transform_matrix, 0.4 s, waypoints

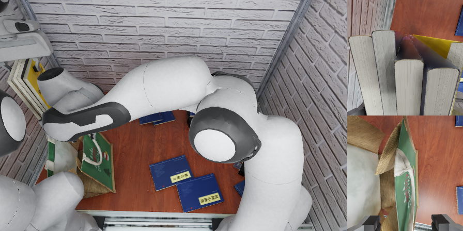R 274 283 268, -9 -1 -100, 23 -97 -1, 53. L 395 439 482, -32 -10 -94, 29 -96 1, 57. Camera -115 -40 891, 63 -1 -78, 1 -100 3
right matrix: 0.969 0.231 -0.086 0.274 0.231 -0.973 -0.007 0.283 -0.085 -0.013 -0.996 0.268; gripper: 0.053
left matrix: 0.904 0.286 -0.318 0.395 0.268 -0.958 -0.100 0.439 -0.333 0.005 -0.943 0.482; gripper: 0.057

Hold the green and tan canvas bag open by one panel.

right matrix: 0.975 0.217 -0.053 0.272 0.216 -0.976 -0.015 0.287 -0.055 0.004 -0.998 0.268; gripper: 0.056
left matrix: 0.903 0.292 -0.315 0.391 0.276 -0.957 -0.094 0.437 -0.328 -0.002 -0.945 0.482; gripper: 0.016
